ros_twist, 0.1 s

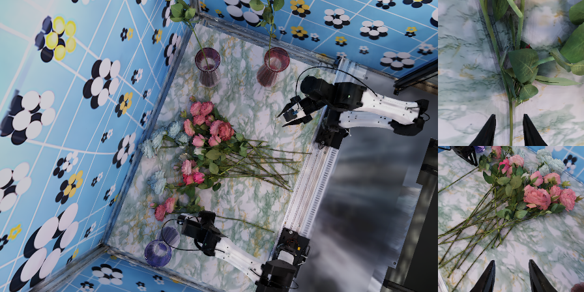R 242 -192 235, 49 58 -65, 77 -64 1, 35. L 388 280 40, 24 -14 -96, 15 -97 18, 29. Camera 405 40 1210, 2 -6 -100, -93 -36 0

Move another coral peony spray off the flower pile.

right_twist: {linear: {x: 0.000, y: 0.000, z: 0.000}, angular: {x: 0.00, y: 0.00, z: 0.00}}
right_gripper: {position: 0.036}
left_twist: {linear: {x: -0.059, y: 0.006, z: 0.140}, angular: {x: -0.01, y: 0.06, z: -0.05}}
left_gripper: {position: 0.030}
